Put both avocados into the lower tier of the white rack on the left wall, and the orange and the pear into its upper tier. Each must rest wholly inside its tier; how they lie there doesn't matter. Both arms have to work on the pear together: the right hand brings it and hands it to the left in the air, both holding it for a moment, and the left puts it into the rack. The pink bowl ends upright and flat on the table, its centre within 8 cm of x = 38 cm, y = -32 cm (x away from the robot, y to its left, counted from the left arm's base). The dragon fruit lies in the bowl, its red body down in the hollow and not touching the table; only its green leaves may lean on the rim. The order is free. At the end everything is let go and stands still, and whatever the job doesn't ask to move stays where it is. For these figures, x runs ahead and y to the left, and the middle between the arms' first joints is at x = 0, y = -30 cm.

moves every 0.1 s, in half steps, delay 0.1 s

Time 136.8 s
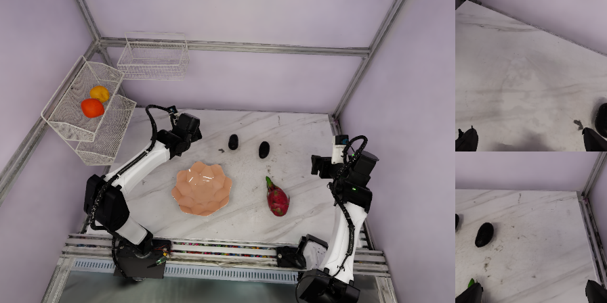C556 R588679364498552586600500502089 L458693401486566574595487530087

L641592532486536507500
L643588532486538507500
L643590532486538507500
L642594528487538509500
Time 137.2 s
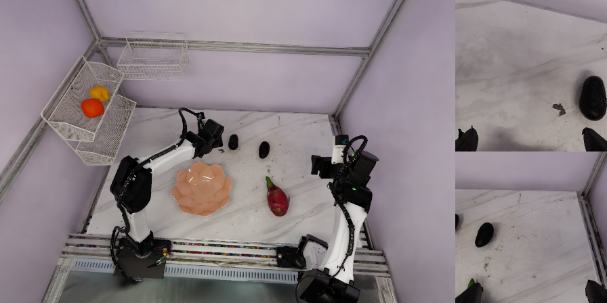C556 R588679364498552586600500502089 L481709406495571570599493514087

L628588523487536509505
L614582518487534511505
L585562510489526509500
L563548506491522509500
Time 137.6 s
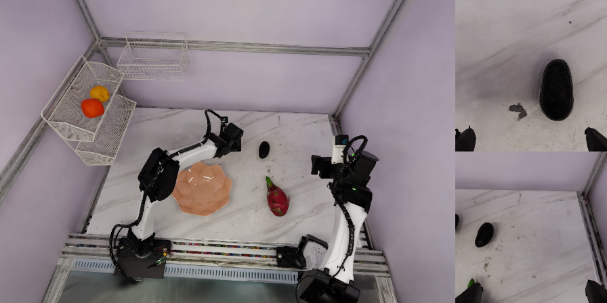C556 R588679364498552586600500502089 L501723412504575566600497498091

L532534496490514507500
L513524491490510507500
L503522488490506507500
L499522488490506507500
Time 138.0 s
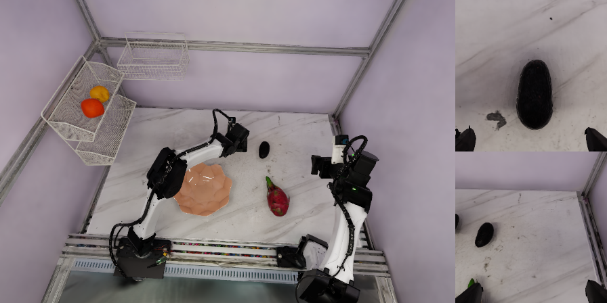C556 R588679364498552586600500502089 L507725413507575566600497492091

L499524488490506507500
L499526486491506509500
L497522488492504507500
L497516492494502504500
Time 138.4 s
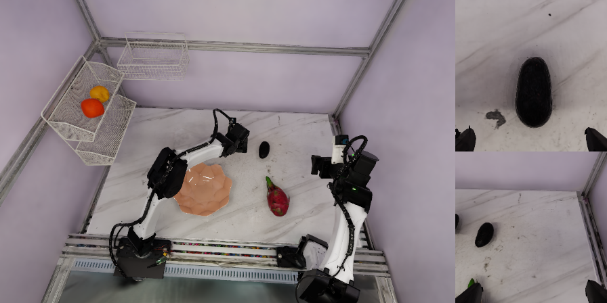C556 R588679364498552586600500502089 L507726412507577564600499491091

L500508494
hold
hold
hold
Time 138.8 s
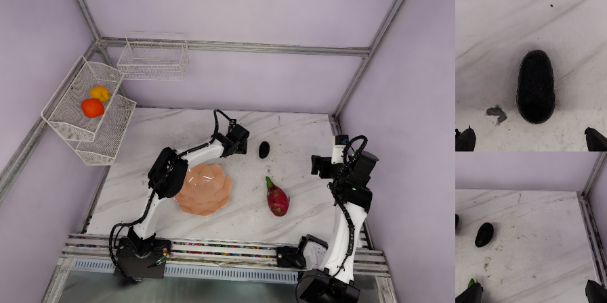C556 R588679364498552586600500502089 L507728412506578562599500490091

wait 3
L505516520
L513532537500502500500
L514544551
L512546553
L502538554
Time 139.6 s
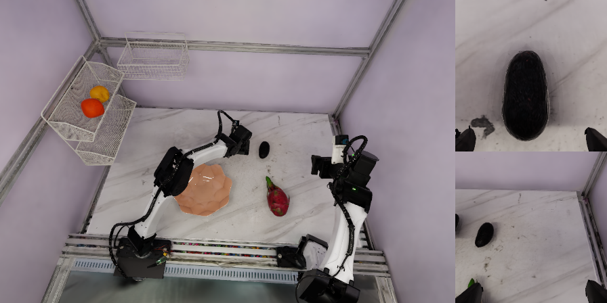C556 R588679364498552586600500502089 L510734415506579561599501488091

L500530556506500496500
L502524550506500496500
L505522546506500496500
L504510534506500496500
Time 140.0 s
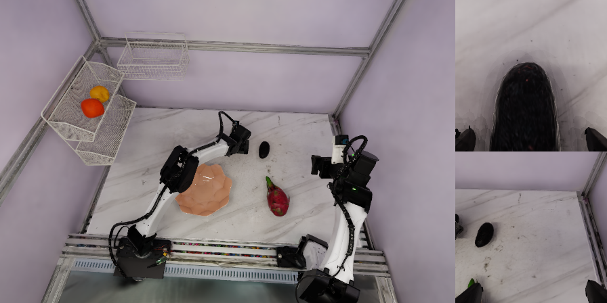C556 R588679364498552586600500502089 L510742421506579560599502488091

L502498524506500496500
L497488518506500496495
L497488516504500496495
L495490516504498496490
